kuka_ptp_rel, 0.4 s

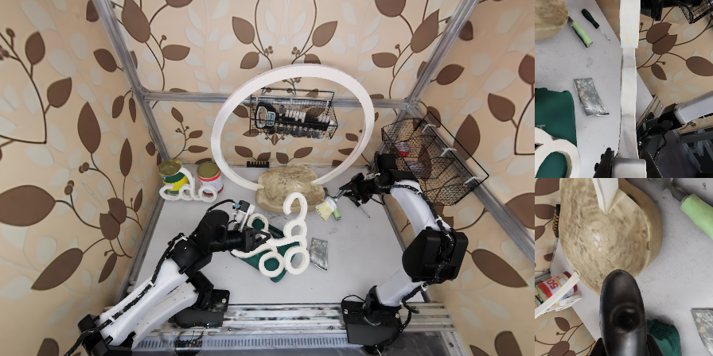R joints 1 94 86 -55 -31 51, 389 -210 220, 37 52 -77, -54 -55 -64, 25. L joints -37 32 35 -25 29 -40, 147 92 258, 35 -87 -33, -48 -48 74, 17. Camera -176 90 909, 66 1 -75, 7 -100 4

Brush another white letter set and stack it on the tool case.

R: PTP_REL {A1 3.62, A2 -36.60, A3 -27.13, A4 1.68, A5 16.57, A6 11.73}
R: GRIP(21.1)
L: GRIP(0.0)
